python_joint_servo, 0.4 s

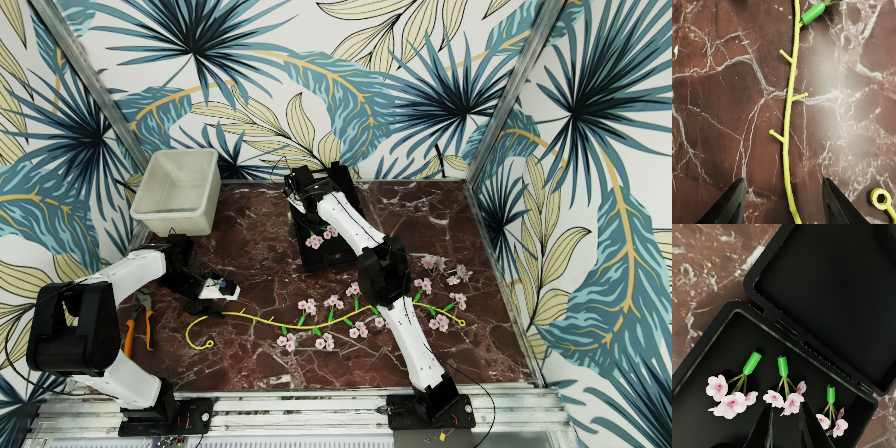R joints 31 142 137 -60 13 -24, 511 -36 90, 44 2 -90, 71 -61 34, 20. L joints -1 95 56 -55 33 99, 252 209 52, -9 -54 -84, -99 15 1, 55. Camera -99 -74 880, 60 -2 -80, -2 -100 1
right.servo_j([0.542, 2.487, 2.386, -1.053, 0.225, -0.416])
right.gripper.move(0.020)
left.servo_j([-0.019, 1.659, 0.970, -0.957, 0.574, 1.729])
left.gripper.move(0.055)

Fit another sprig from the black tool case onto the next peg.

right.servo_j([0.527, 2.525, 2.378, -0.974, 0.243, -0.473])
left.servo_j([0.013, 1.681, 0.928, -0.896, 0.592, 1.731])
left.gripper.move(0.056)
